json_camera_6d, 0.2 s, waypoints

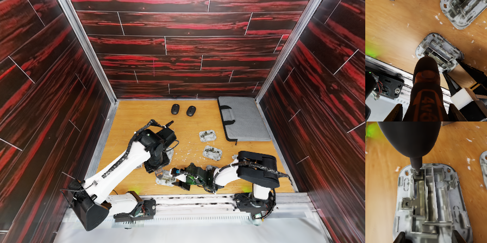R -43 318 818, -81 22 55, 19 -78 59, 46. L -118 212 689, -7 60 80, 88 -34 33, 43. Camera 862, 1 -60 -80
{"right": {"position": [-0.043, 0.318, 0.818], "rotation": [-0.556, -0.584, -0.592, 0.191, -0.783, 0.593], "gripper": 0.046}, "left": {"position": [-0.118, 0.212, 0.689], "rotation": [-0.465, -0.727, 0.506, 0.883, -0.337, 0.327], "gripper": 0.043}}

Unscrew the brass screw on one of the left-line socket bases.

{"right": {"position": [-0.026, 0.335, 0.835], "rotation": [-0.636, -0.562, -0.528, 0.196, -0.780, 0.594], "gripper": 0.045}, "left": {"position": [-0.115, 0.201, 0.681], "rotation": [-0.441, -0.743, 0.503, 0.897, -0.343, 0.280], "gripper": 0.000}}
